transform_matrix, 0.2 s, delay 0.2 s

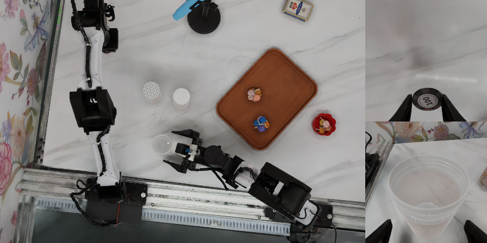R 165 142 41, 15 93 -33, 99 -16 -1, 93. L 469 392 54, 0 0 -100, 12 -99 0, 39. Camera 131 116 1333, 9 0 -100, 11 -99 1
right matrix: 0.059 0.986 0.154 0.165 0.320 -0.165 0.933 0.142 0.945 -0.005 -0.326 0.041; gripper: 0.093
left matrix: 0.993 0.121 0.003 0.469 0.121 -0.993 -0.001 0.392 0.003 0.001 -1.000 0.054; gripper: 0.039

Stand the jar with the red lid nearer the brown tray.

right matrix: 0.042 0.985 0.168 0.171 0.262 -0.173 0.950 0.176 0.964 0.004 -0.265 0.040
left matrix: 0.993 0.121 0.004 0.469 0.121 -0.993 -0.001 0.392 0.003 0.001 -1.000 0.054; gripper: 0.032
